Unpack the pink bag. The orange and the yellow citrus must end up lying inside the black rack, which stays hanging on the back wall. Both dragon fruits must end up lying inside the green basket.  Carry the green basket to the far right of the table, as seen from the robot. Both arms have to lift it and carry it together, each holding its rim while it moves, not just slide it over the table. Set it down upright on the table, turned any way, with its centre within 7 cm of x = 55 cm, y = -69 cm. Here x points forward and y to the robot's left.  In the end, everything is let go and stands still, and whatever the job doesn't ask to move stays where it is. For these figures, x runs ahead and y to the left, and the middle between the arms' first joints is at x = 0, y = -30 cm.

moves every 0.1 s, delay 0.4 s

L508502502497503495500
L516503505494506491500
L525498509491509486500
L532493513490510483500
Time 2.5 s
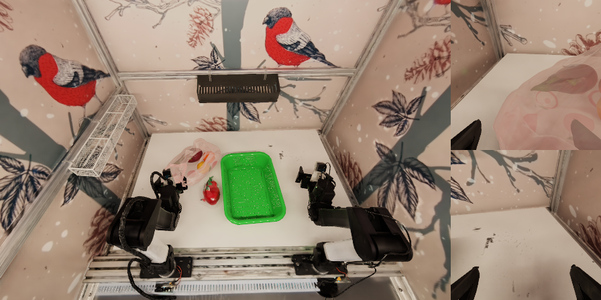C550 R601681369522518596598498478095 L430687366473520594596508526095

L535496513485511482500
L535503510480510482500
L535508507475509482500
L535508505473508482500
L535507503471506482500
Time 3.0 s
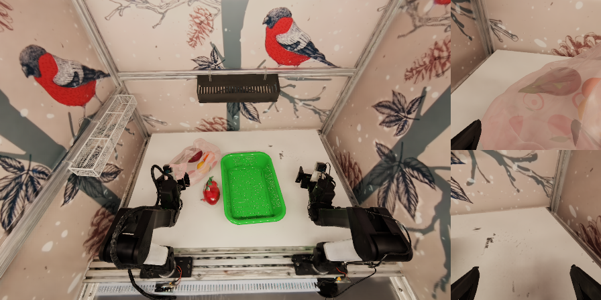C550 R601681369522518596598498478095 L436684370481527595598498520095

L534506501469504482500
L534508500467502483500
L533512498464501484500
L530514494464500486500
L527513491465499487500
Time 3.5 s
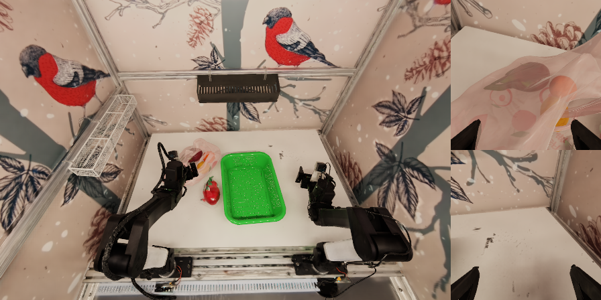C550 R601681369522518596598498478095 L449679377498549587597481513095

L520510491472499492500
L514508493478499496500
L508508490485499498500
L504507490489500499500
L502506490493500499500
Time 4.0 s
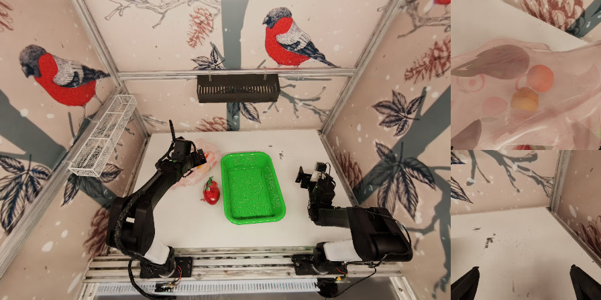C550 R601681369522518596598498478095 L460676383511574567593469520095

L502504493495500499500
L503502496497500499500
L503501497
L503500498
L502500499
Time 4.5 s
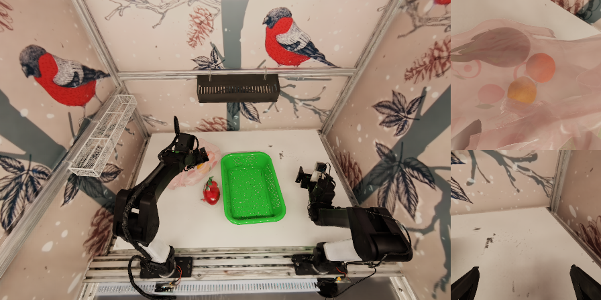C550 R601681369522518596598498478095 L462678381512582556592470525095

hold
hold
hold
hold
hold
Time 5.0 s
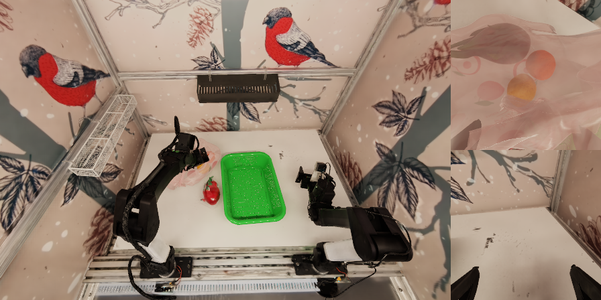C550 R601681369522518596598498478095 L463678380512583554592469526095

hold
L502509505498500501500
L505519508495501502500
L507534514492501502500
L507545515490501503500
L506547516490500503500
L505545517491500503500
L504536516493500502500
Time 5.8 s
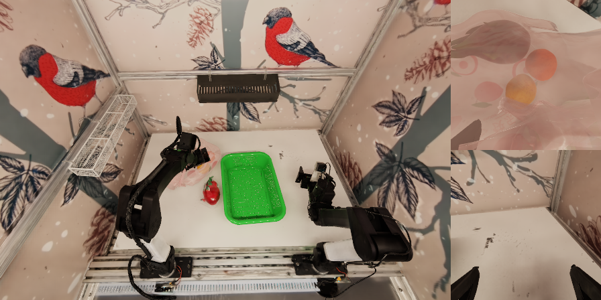C550 R601681369522518596598498478095 L464680382512584553592470526095

L503530515495500502500
L501523510496500501500
L500519507497500501500
L500511504
L499505502
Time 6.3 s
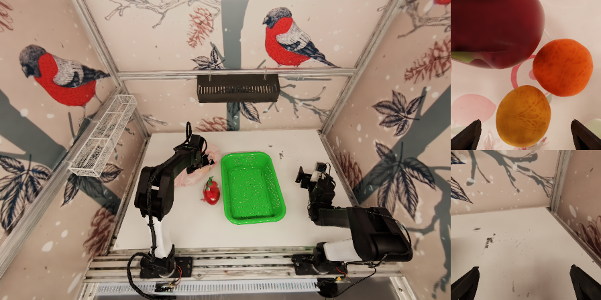C550 R601681369522518596598498478095 L467701389510592539593478529095

L499501501
hold
hold
hold
hold
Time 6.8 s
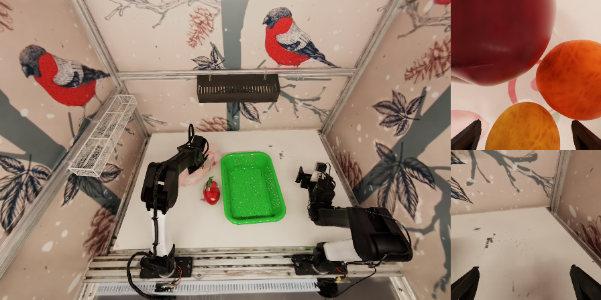C550 R601681369522518596598498478095 L467707391509593535593480530095

hold
L499501500500500500495
L499501500500500500495
L499500500500500500490
L499500500500500500490
L499500500500500500490
L499500500500500500490
L500500500500500500490
L500500499500500500490
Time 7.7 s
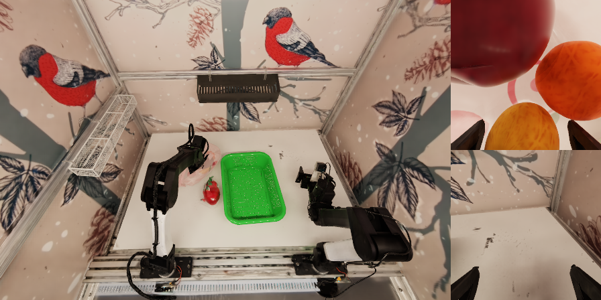C550 R601681369522518596598498478095 L467707391509593536593480530085

L500500499500500500490
L500500500500500500490
L500500499500500500490
L500500499500500500490
L500501499500500500490
